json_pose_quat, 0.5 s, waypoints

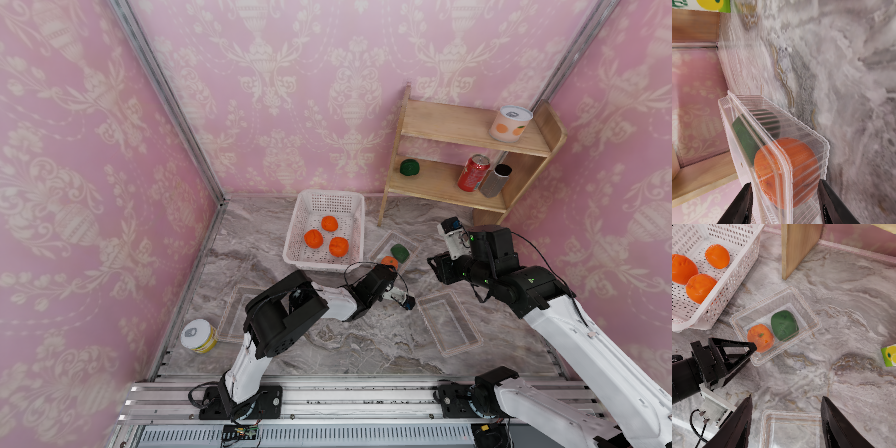R 292 -211 229, 67 21 -72, 31 -95 1, 51. L 341 -112 53, 67 -55 -49, -37 33 -87, 47. Camera -53 66 798, 63 0 -77, 0 -100 0
{"right": {"position": [0.292, -0.211, 0.229], "rotation": [0.056, -0.915, -0.145, -0.373], "gripper": 0.051}, "left": {"position": [0.341, -0.112, 0.053], "rotation": [0.218, -0.363, 0.784, -0.453], "gripper": 0.047}}

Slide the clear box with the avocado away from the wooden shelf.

{"right": {"rotation": [0.056, -0.915, -0.145, -0.372], "gripper": 0.050}, "left": {"position": [0.347, -0.114, 0.059], "rotation": [0.219, -0.368, 0.780, -0.457], "gripper": 0.025}}
